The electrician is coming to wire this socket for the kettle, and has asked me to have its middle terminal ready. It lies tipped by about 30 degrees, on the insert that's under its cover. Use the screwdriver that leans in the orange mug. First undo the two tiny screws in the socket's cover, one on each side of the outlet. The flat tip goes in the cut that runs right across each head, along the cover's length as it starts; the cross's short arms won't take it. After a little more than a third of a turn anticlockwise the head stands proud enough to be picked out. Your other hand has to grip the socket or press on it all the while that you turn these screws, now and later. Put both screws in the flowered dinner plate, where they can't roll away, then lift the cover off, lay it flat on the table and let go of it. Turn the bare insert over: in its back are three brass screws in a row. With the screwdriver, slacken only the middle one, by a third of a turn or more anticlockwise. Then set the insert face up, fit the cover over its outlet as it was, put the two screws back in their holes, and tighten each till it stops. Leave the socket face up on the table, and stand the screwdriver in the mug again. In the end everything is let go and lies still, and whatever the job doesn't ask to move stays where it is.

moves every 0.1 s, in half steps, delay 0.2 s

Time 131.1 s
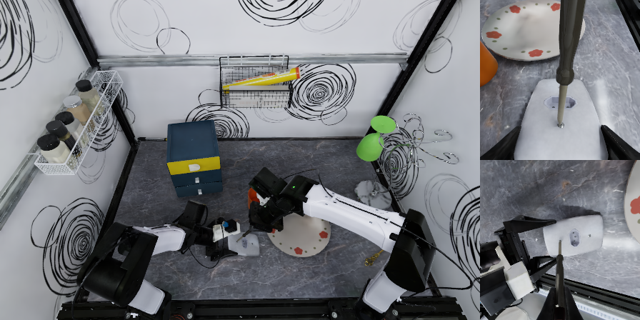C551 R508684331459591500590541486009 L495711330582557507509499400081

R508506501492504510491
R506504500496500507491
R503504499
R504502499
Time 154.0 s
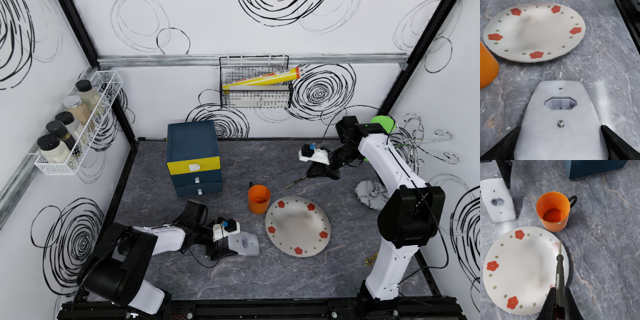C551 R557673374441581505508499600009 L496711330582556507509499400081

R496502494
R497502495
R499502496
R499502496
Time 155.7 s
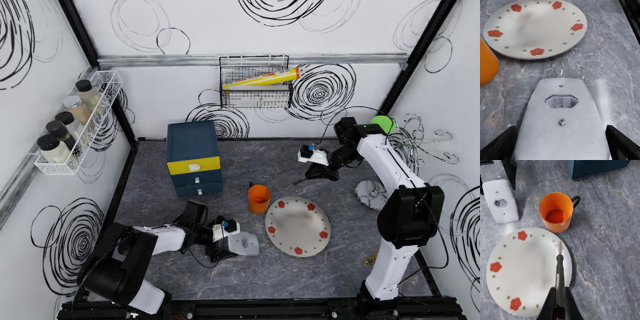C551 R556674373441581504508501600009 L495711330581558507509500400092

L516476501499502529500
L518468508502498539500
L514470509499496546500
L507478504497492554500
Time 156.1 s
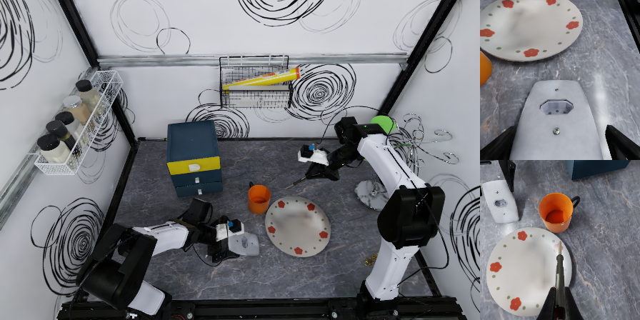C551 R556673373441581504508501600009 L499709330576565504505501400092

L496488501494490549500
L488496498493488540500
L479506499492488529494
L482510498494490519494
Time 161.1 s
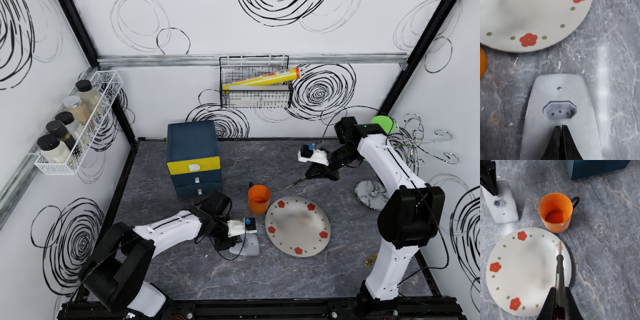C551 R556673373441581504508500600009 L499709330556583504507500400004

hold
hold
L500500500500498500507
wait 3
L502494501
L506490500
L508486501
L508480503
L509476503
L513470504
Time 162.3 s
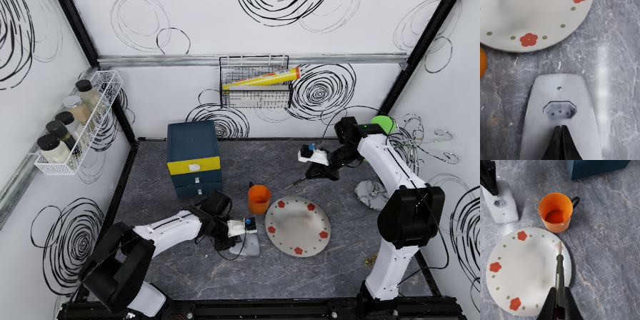C551 R556673373441581504508500600009 L499709330556583504508499400004

L513472506
L510474508
L506478508
L506480508
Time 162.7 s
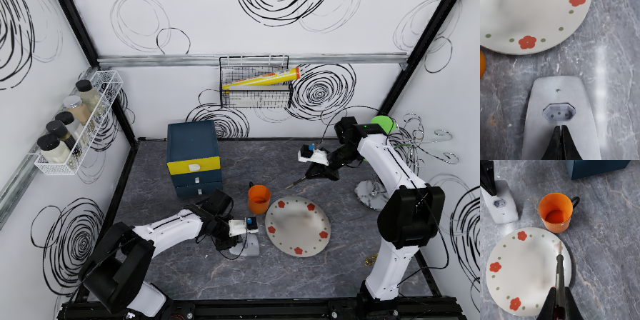C551 R556673373441581504508500600009 L500708330556583503508498400004

L508478509
L507478511
L507480511
L504488508
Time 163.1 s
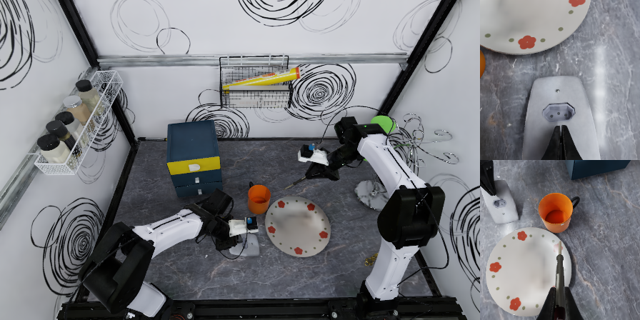C551 R556673373441581504508500600009 L500707330556583503508498400004

hold
hold
hold
hold
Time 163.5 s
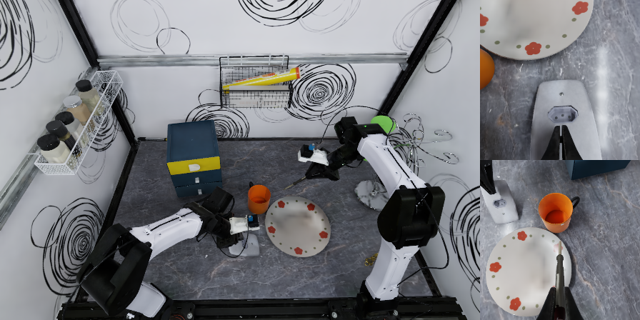C551 R556673373441581504508500600009 L501705331556583505508500400005

hold
L506490500499504502500
L514482503
L532480511508524513500
L545490517513542523500
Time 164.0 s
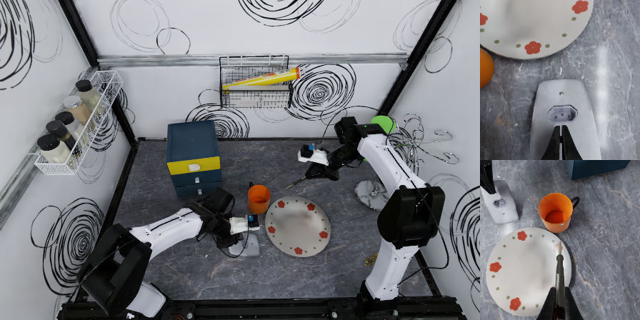C551 R556673373441581504508500600009 L501704331556583504508500400005

L552508520518556534500
L547522518520564541500
L540532513521568545500
L538534513520570547500
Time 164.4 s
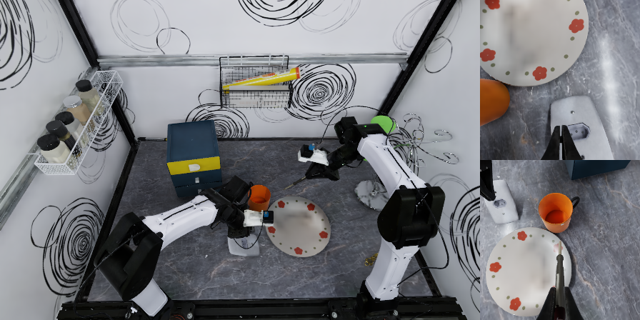C551 R556673373441581504508500600009 L511699335550587502489509401005

L535540514520570549500
L533542513520570549500
L531544515521570551500
L529544514521572551500
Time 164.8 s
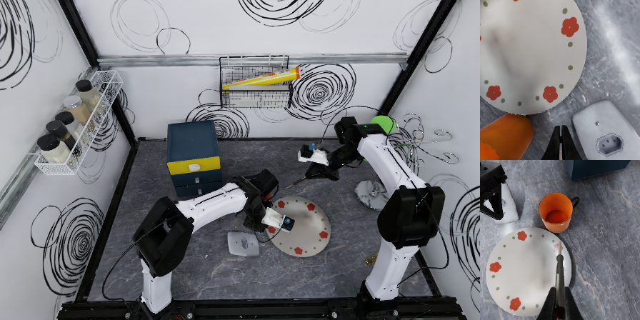C551 R556673373441581504508500600009 L525701340532595501451517415005

L530546516521572551500
L532550519518572553500
L537556523518572554500
L540560524519570557500
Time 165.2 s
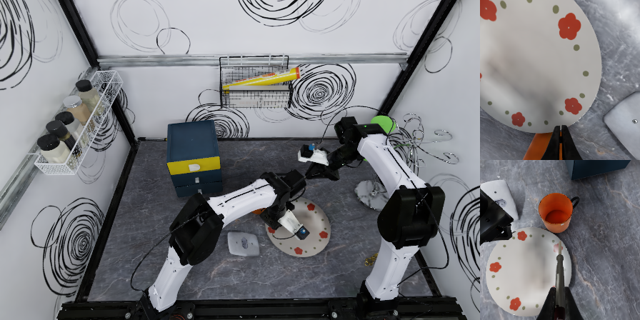C551 R556673373441581504508500600009 L535703344517598506425517436005

L513560513511552548500
L482556498504534539500
L454544491496518532500
L462534494494510523500
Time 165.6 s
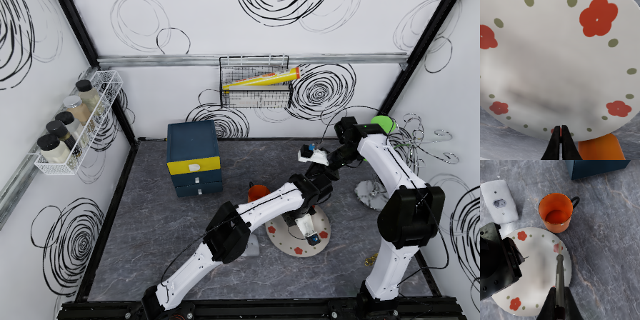C551 R556673373441581504508500600009 L547708349504599516408510463005

L470532496494506517500
L475532498495504515500
L478532497494504513500
L478532497494504513500
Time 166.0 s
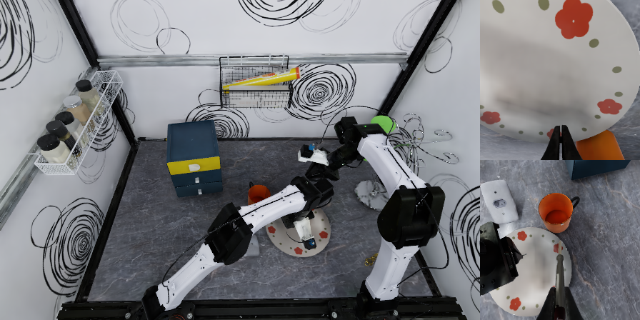C551 R556673373441581504508500600009 L545709347499599516406505468005

L478530497494502513500
L482528498494502511500
L486520497496500507500
L492508497
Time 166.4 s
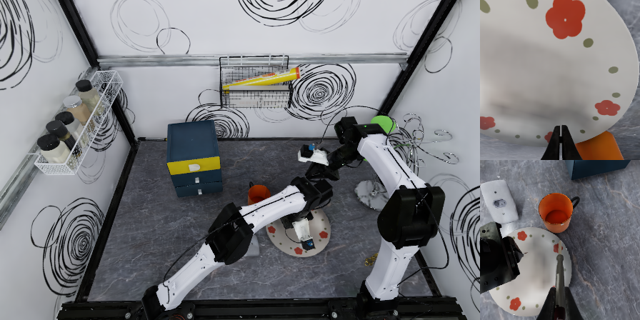C551 R556673373441581504508500600009 L543712347495599514405500469005

hold
L502494501
L504492501
L504492501
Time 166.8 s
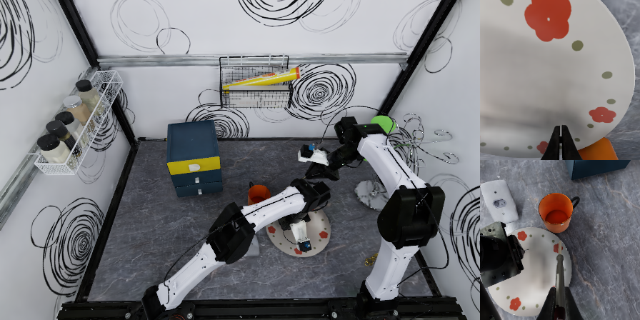C551 R556673373441581504508500600009 L542714347493599513405497469005

L504492501
L504492501
L504492501
L504492501
L504492501
L503504503
L503516503
L501522503
L503512503
L506506506
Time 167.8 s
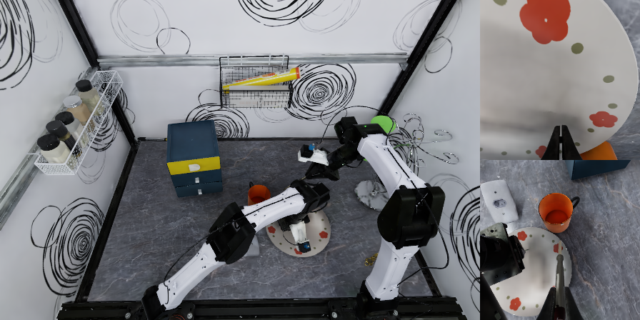C551 R556673373441581504508500600009 L541717346492599512405496469005

L509502510504500495500
L508504507
L506504506
L503508505
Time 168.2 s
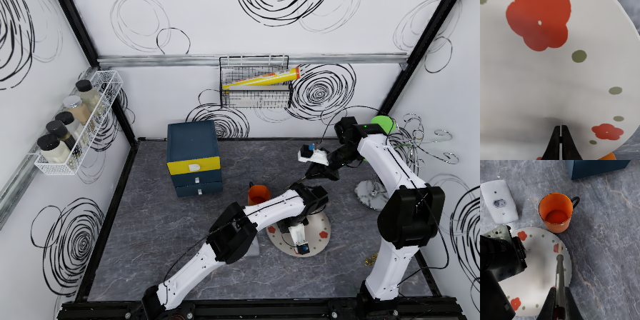C551 R556673373441581504508500600009 L542719347492599513405497469005

L503512505
L503508503
L503502505
L503500503
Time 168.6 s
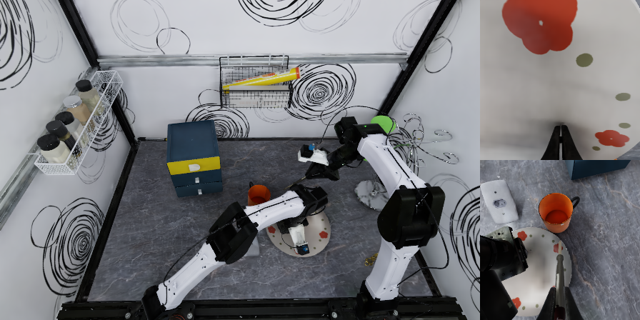C551 R556673373441581504508500600009 L542721347493599513405497469005

L503498503
L501496503
L501498503
L501498503
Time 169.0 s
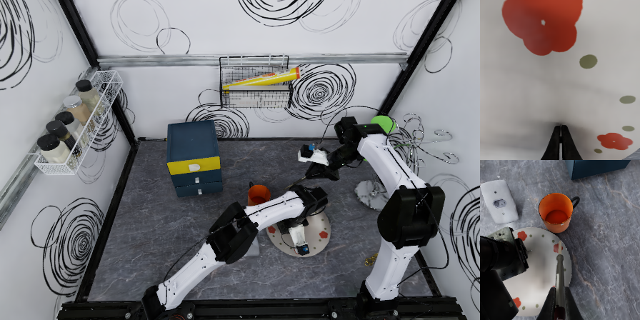C551 R556673373441581504508500600009 L542721347493599513405497469005

hold
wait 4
L500498500500500500514
L500498500500500500513
L500498500500500500508
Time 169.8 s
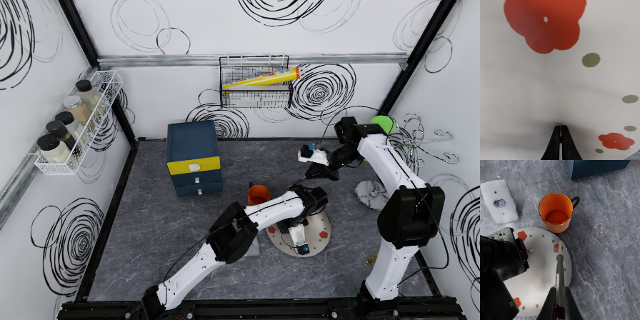C551 R556673373441581504508500600009 L542721347493599513405498469009

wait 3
L498482499501498498500
L498468499499496497500
L493446496492474485500
L488430492484452473500
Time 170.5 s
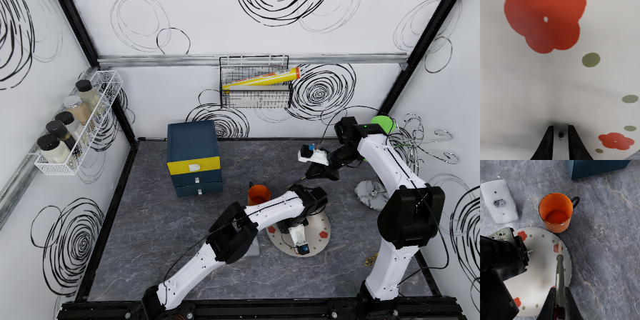C551 R556673373441581504508500600009 L542721347494599513405498469017

L484420486477434463500
L485424480472424457500
L488440473471422454500
L491454470470420452500
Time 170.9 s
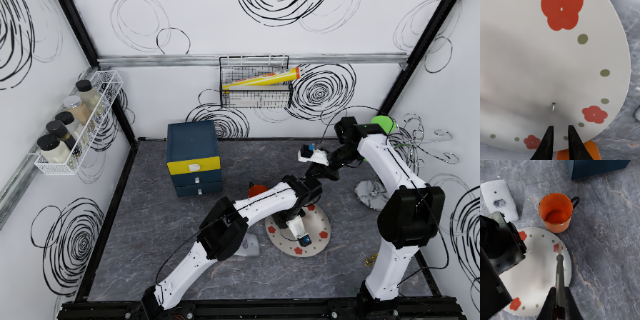C551 R556673373441581504508500600009 L537709348504600507416507446017

L492462468468420449500
L494464473472418446500
L497460478472418444500
L498458480473418442500
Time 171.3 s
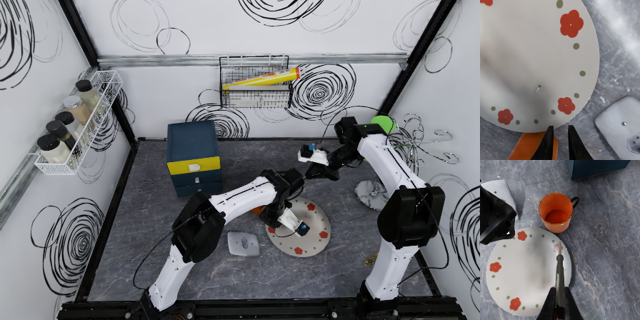C551 R556673373441581504508500600009 L530703343519598500441511420017

L498468480475420443500
L492480480477424444500
L478524472479434451500
L465560467484444454500
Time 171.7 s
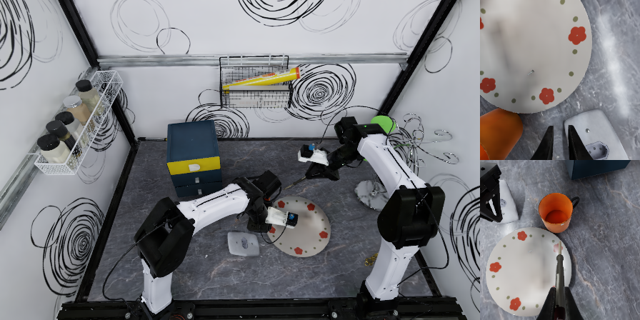C551 R556673373441581504508500600009 L522699337538592500480509402017

L475566479489462465500
L494550498498476470500
L522512522505488472500
L528498524508494475500
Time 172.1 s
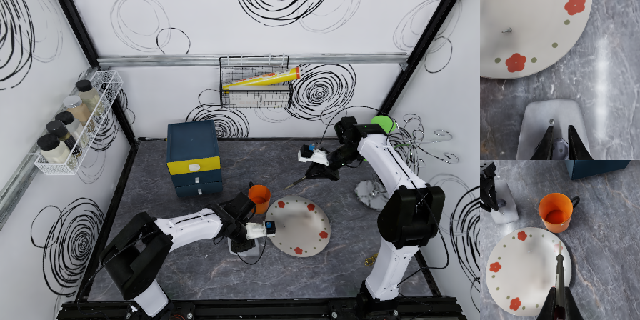C551 R556673373441581504508500600009 L510711328548588503508499400017

L528492518506498481500
L524494510503500486500
L520494504499500489500
L516496503499500491500
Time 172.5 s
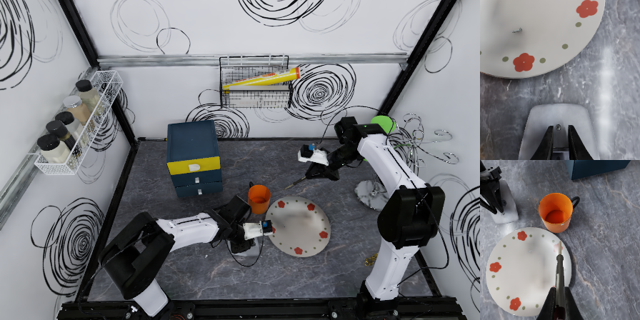C551 R556673373441581504508500600009 L511713331554584508511502401017

L516498503499500491500
L516498503499500491500
L512500502498500493500
L508502501
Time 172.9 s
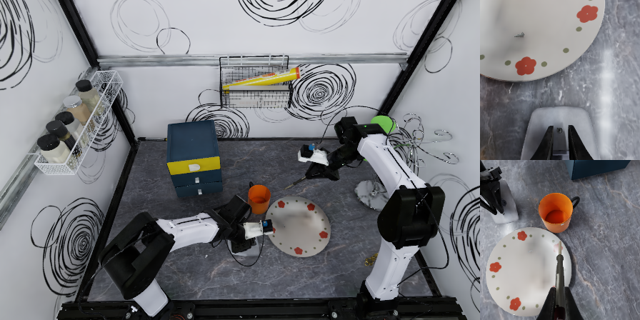C551 R556673373441581504508500600009 L512712331556583508511502401017

L503506499
L501508498
L499508497
L498504499
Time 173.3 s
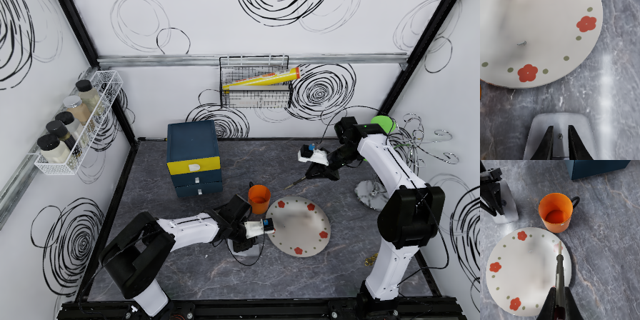C551 R556673373441581504508500600009 L514712331558581508512501401017

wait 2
L496508501
L493514502
L493520502
L496514501
